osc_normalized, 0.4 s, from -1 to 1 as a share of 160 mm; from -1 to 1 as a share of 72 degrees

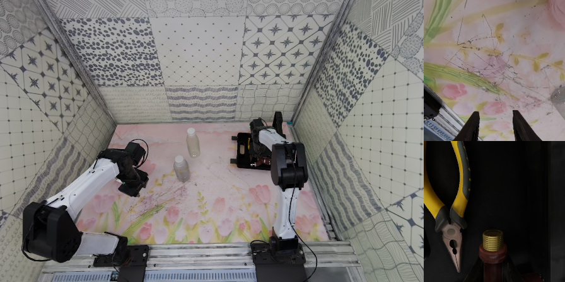R 450 -310 45, 20 -23 -95, -24 -95 17, 19. L 220 249 132, 1 -1 -100, 90 -43 1, 36. Camera -129 -58 879, 63 0 -77, -1 -100 -1

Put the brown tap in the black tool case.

[0.005, 0.003, -0.091, 0.002, -0.003, 0.004, 0.68, 0.002, 0.000, 0.001, 0.000, 0.000, 0.000, 0.14]
